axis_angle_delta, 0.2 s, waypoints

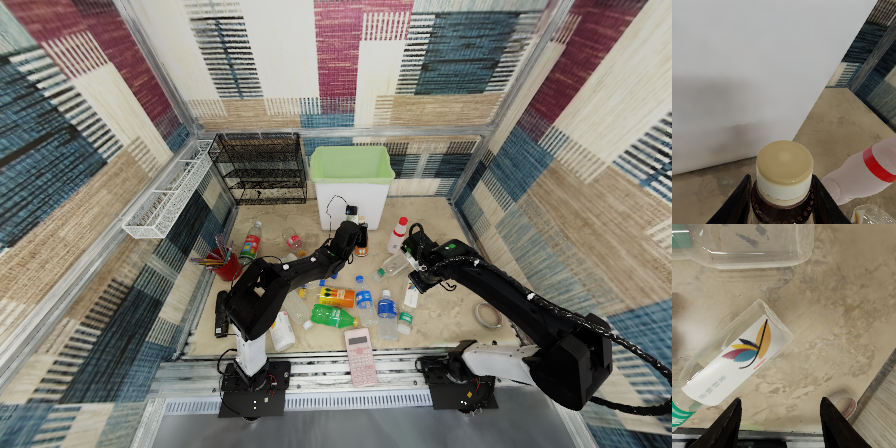R 239 -242 132, 21 -23 -95, 43 -85 30, 57. L 442 -43 171, 83 -45 -33, -38 -89 24, 41. Camera -44 56 795, 62 -1 -78, -3 -100 -1

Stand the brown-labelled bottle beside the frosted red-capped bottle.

right position: 0.0 0.0 0.0; gripper: 5.6
left position: 1.2 -0.8 4.3; rotation: 0.05 -0.92 -0.38 19.3; gripper: 3.3
